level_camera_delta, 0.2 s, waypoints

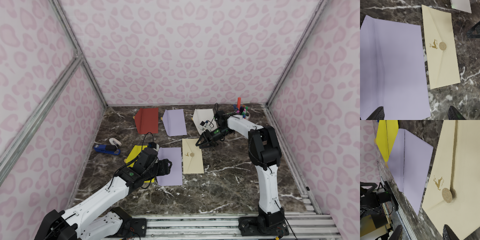R 102 807 483, -80 54 -27, 52 84 15, 41. L -81 775 356, 42 73 54, 89 -45 -9, 68. Camera 890, 0 77 63, 100 0 0

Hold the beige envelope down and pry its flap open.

R500500500500500500501 L514505509506487518501
